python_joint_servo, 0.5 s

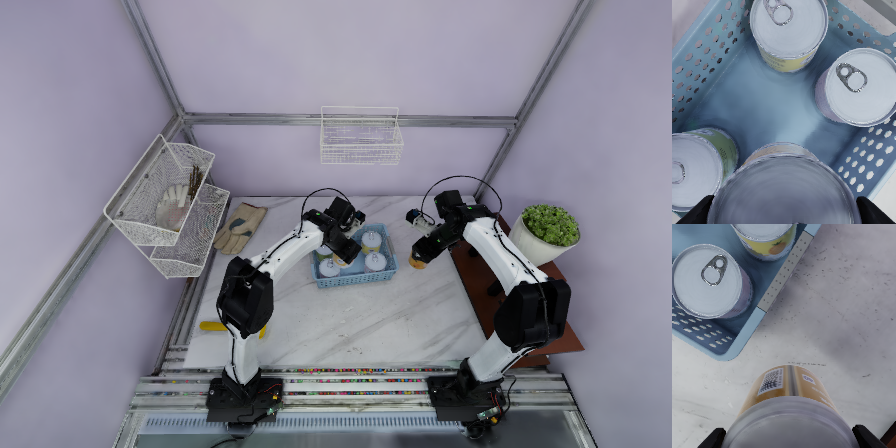R joints 8 97 88 -64 -10 -31, 362 -217 172, 24 22 -94, 66 -75 -1, 66. L joints -34 112 99 -51 5 10, 384 24 148, 30 -32 -90, -72 -70 0, 74. Camera -122 68 892, 63 -2 -77, -1 -100 1
right.servo_j([0.147, 1.687, 1.536, -1.121, -0.180, -0.543])
right.gripper.move(0.066)
left.servo_j([-0.589, 1.949, 1.724, -0.896, 0.084, 0.176])
left.gripper.move(0.074)

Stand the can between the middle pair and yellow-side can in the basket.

right.gripper.move(0.053)
left.servo_j([-0.574, 2.090, 1.953, -0.926, 0.092, 0.159])
left.gripper.move(0.060)
